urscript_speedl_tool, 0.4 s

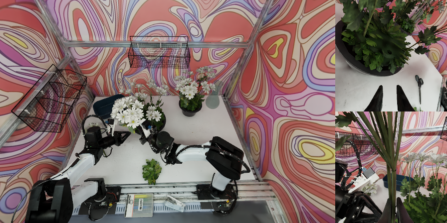R -149 599 407, -76 -11 64, 65 -5 76, 4. L -227 713 425, 72 31 62, 66 -58 -48, 22. Camera 857, 1 77 64, 100 -1 0

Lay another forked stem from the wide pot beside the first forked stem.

speedl(in_tool([0.037, -0.008, -0.025, 0.30, -0.03, 0.11]), a=5) # right
rq_move(247) # right
speedl(in_tool([0.043, 0.096, 0.006, -0.28, 0.11, 0.59]), a=5) # left
rq_move(197) # left
